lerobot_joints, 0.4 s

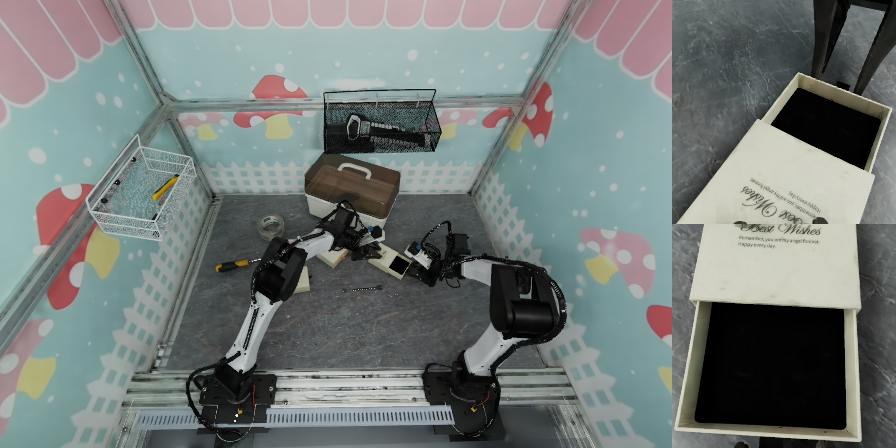R joints -4 99 47 -15 -38 -54, 350 -231 29, 36 58 -73, 84 -54 -1, 26. L joints -33 141 105 -14 52 44, 411 -114 50, -9 -88 -48, -99 11 -1, 26. Camera -124 46 887, 62 -1 -78, -1 -100 1
{"right_j1.pos": -4.2, "right_j2.pos": 98.8, "right_j3.pos": 47.1, "right_j4.pos": -14.7, "right_j5.pos": -38.4, "right_j6.pos": -53.7, "right_grip.pos": 29, "left_j1.pos": -32.9, "left_j2.pos": 140.6, "left_j3.pos": 104.7, "left_j4.pos": -13.9, "left_j5.pos": 52.1, "left_j6.pos": 43.6, "left_grip.pos": 28}

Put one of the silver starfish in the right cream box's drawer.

{"right_j1.pos": -4.2, "right_j2.pos": 96.8, "right_j3.pos": 46.1, "right_j4.pos": -16.6, "right_j5.pos": -37.5, "right_j6.pos": -54.7, "right_grip.pos": 30, "left_j1.pos": -32.7, "left_j2.pos": 141.1, "left_j3.pos": 104.9, "left_j4.pos": -15.8, "left_j5.pos": 51.1, "left_j6.pos": 44.1, "left_grip.pos": 29}
